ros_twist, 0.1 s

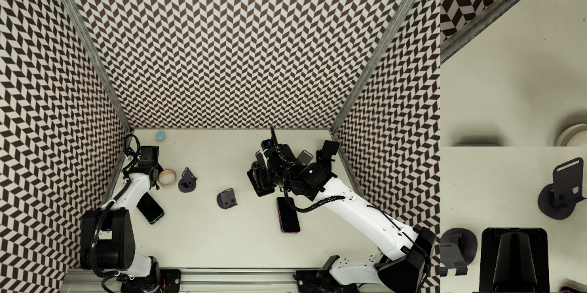R 303 -92 250, 62 22 -76, 33 -94 0, 68. L 367 393 135, 48 49 -72, 71 -71 -1, 93. Camera -112 63 905, 63 0 -78, 0 -100 0

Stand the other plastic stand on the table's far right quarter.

right_twist: {linear: {x: 0.203, y: -0.131, z: 0.024}, angular: {x: -0.01, y: 0.02, z: -0.11}}
right_gripper: {position: 0.053}
left_twist: {linear: {x: 0.000, y: 0.000, z: 0.000}, angular: {x: 0.00, y: 0.00, z: 0.00}}
left_gripper: {position: 0.094}
